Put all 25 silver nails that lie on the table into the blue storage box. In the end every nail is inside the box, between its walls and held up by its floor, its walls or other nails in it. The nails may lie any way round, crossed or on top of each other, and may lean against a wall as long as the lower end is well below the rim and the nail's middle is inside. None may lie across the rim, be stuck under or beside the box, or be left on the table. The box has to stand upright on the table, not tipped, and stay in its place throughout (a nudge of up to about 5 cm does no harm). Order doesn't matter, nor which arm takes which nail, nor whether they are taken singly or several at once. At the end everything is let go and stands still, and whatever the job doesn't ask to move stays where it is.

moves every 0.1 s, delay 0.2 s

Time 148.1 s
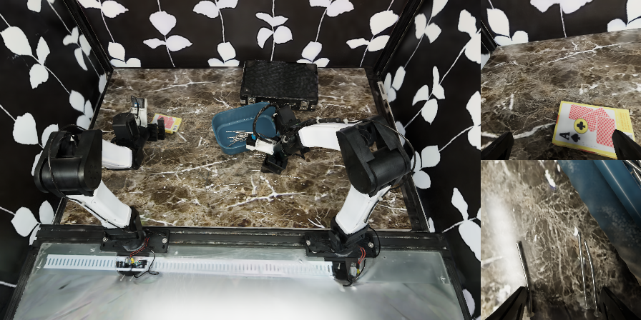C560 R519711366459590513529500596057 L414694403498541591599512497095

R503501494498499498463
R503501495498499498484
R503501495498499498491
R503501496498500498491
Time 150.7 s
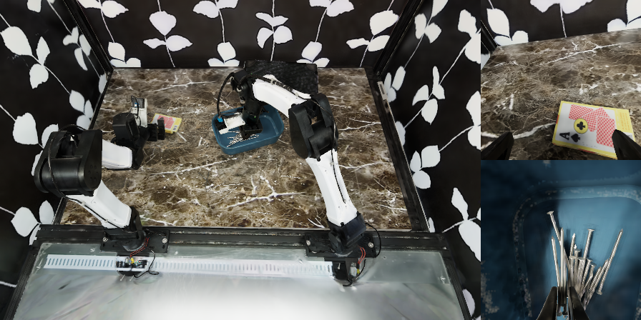C560 R501706389482598491474504596008 L414694403498541591599512497095

R493499514505499503493
R493499514505499503493
R493499514505499503493
R493499514505499503493
R494499513505499503493
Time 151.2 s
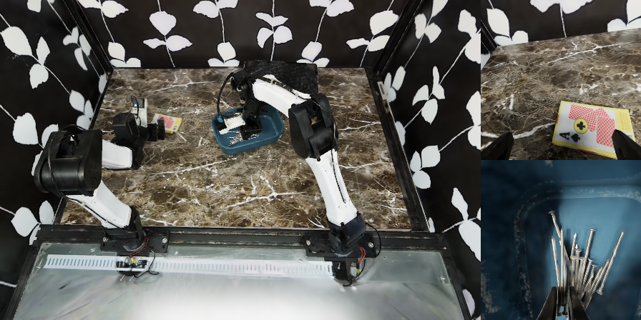C560 R501706389483598491473504596008 L414694403498541591599512497095

R495499510504500502493
R496497508503500502493
R498497507
R499498504
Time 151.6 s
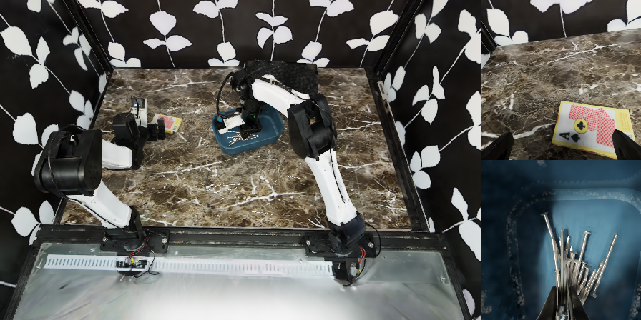C560 R500706391482598493472502596008 L414694403498541591599512497095

hold
hold
hold
hold
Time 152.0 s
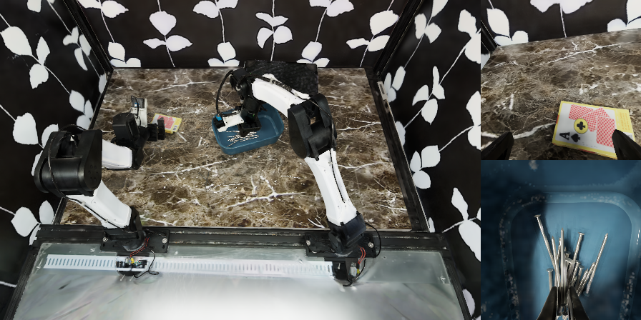C560 R499706392481598495472500596008 L414694403498541591599512497095

R501499500500500500514
R500498500500500500514
R500490500502501501511
R500482500504501502500
R500461496510502506500
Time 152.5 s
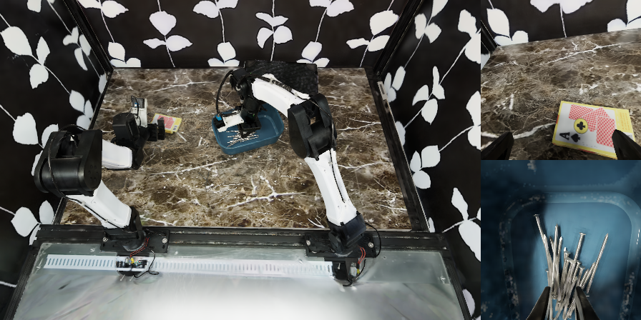C560 R499706393481598495472500596020 L414694403498541591599512497095

R500440492517504509500
R499429475517503508500
R492427464515502506500
R488455440505500497500
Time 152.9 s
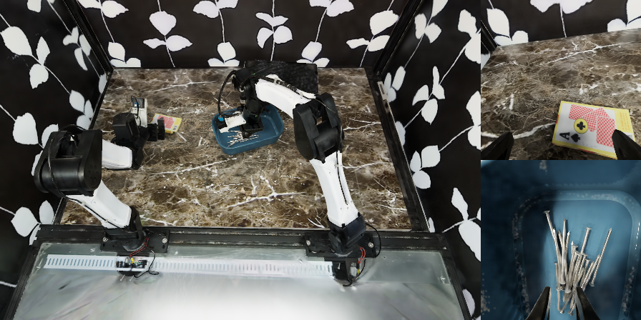C560 R501700390479598500473494596020 L414694403498541591599512497095

R492485421495499488500
R499512410490500481500
R507522407489501477500
R511531425494503481500
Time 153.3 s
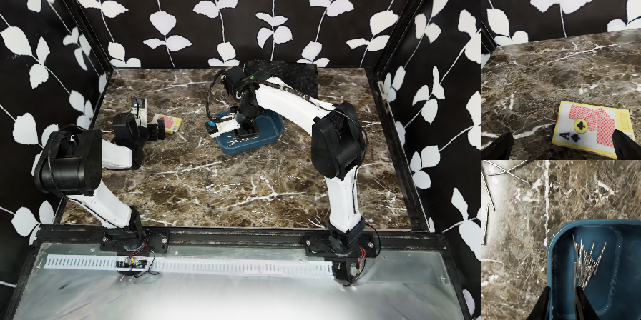C560 R495686372480598506468488594020 L414694403498541591599512497095

R510538444499505486500
R510537471502506492500
R504532490504506497500
R499523502505505501500
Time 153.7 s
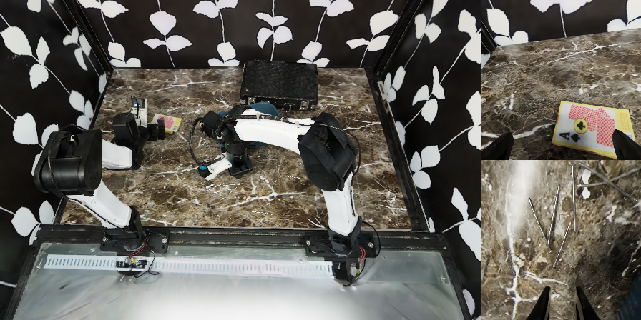C560 R495699347502600495464506593020 L414694403498541591599512497095

R498521503504503501500
R501519501503503500500
R502517500
R503513498
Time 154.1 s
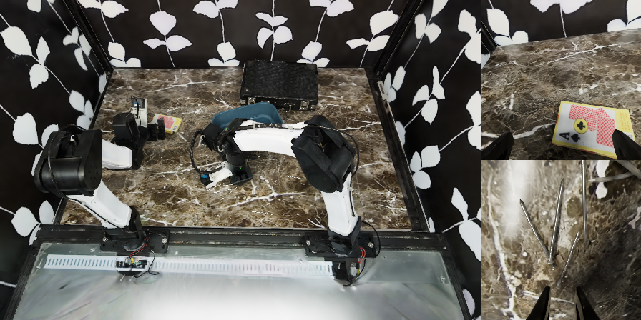C560 R495707346502600498467502594020 L414694403498541591599512497095

R503510498
R504508497
R505507496
R505506496
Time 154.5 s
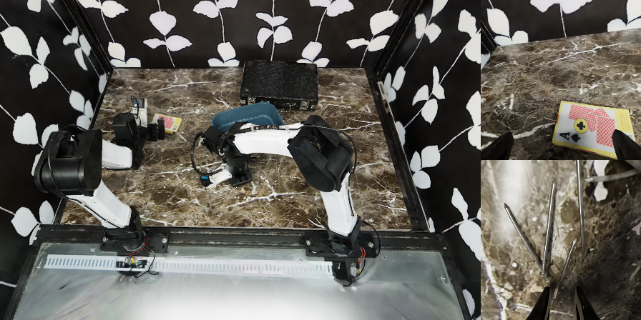C560 R495710347501600500468501595020 L414694403498541591599512497095

R506505496
R506505495
R506504495
R505503496
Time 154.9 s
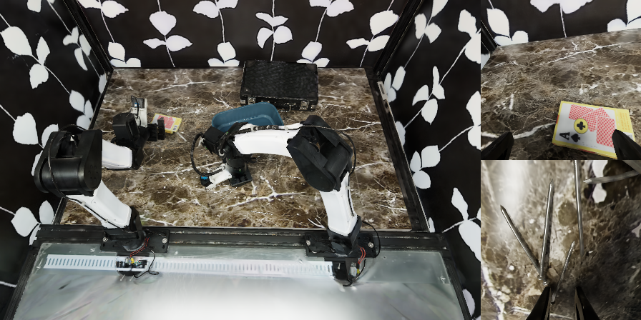C560 R495710347501600500468500595020 L414694403498541591599512497095

R502501497
R502501498
R502501498
R502501498
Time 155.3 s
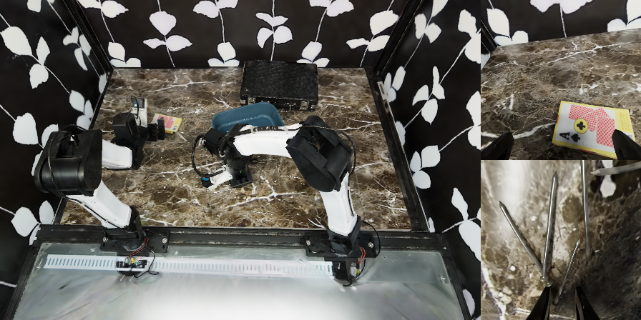C560 R496711346502600500469501595020 L414694403498541591599512497095

R502501498
R502501498
R502501498
R502501498
R501500498
hold
